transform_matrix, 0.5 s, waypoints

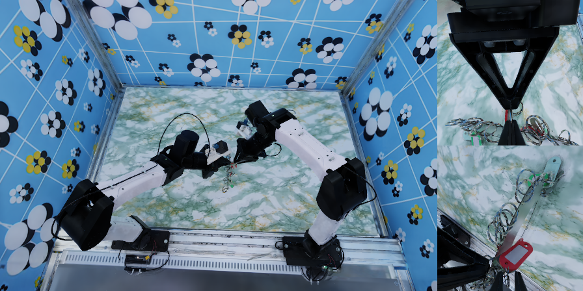R 260 -34 160, -16 51 -84, 22 -82 -54, 10. L 251 6 160, 21 -86 -46, -97 -23 -2, 1. Camera -115 12 918, 50 3 -87, 5 -100 -1
right matrix: 0.962 0.216 -0.165 0.260 0.271 -0.816 0.510 -0.034 -0.024 -0.536 -0.844 0.160; gripper: 0.010
left matrix: 0.090 -0.974 0.207 0.251 -0.454 -0.225 -0.862 0.006 0.886 -0.016 -0.463 0.160; gripper: 0.001

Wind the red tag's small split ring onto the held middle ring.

right matrix: 0.976 0.207 -0.075 0.263 0.214 -0.817 0.535 -0.034 0.049 -0.538 -0.841 0.165; gripper: 0.009
left matrix: 0.494 -0.821 0.286 0.253 -0.292 -0.467 -0.835 0.008 0.819 0.329 -0.470 0.162; gripper: 0.000
